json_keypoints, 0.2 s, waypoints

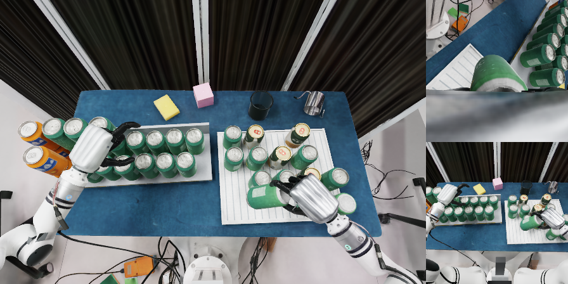R 301 -193 236, 6 68 -73, 63 54 55, 62, tips -26 85 131, -36 135 143, -42 84 99, -60 84 95, -65 80 62. L 417 199 302, 24 -78 -58, 69 -28 66, 89, tips 19 74 139, 30 152 143, 34 83 89, 46 79 72, 62 74 65. Camera 198 -12 861, 38 0 -93, 1 -100 0
{"right": {"points": [293.7, -274.3, 323.7, 274.8, -215.1, 213.2, 326.4, -170.8, 258.2], "thumb": [-26.3, 85.0, 131.2], "index": [-36.0, 135.1, 143.1], "middle": [-41.6, 83.7, 99.4], "ring": [-60.0, 83.9, 95.0], "little": [-65.0, 79.8, 62.4]}, "left": {"points": [388.2, 292.3, 371.5, 454.6, 183.3, 338.3, 378.7, 214.0, 265.8], "thumb": [19.5, 74.3, 139.2], "index": [30.4, 151.5, 142.7], "middle": [34.1, 82.9, 88.9], "ring": [45.9, 78.5, 72.1], "little": [62.2, 73.5, 65.5]}}

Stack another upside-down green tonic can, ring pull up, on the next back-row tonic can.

{"right": {"points": [303.0, -268.8, 322.5, 301.1, -181.3, 238.7, 322.2, -166.3, 260.7], "index": [-36.0, 134.8, 143.1], "ring": [-59.9, 83.9, 94.9]}, "left": {"points": [378.6, 284.4, 356.5, 445.7, 170.3, 341.3, 367.7, 194.2, 259.1], "thumb": [19.4, 74.9, 138.9], "index": [30.5, 150.8, 142.8]}}
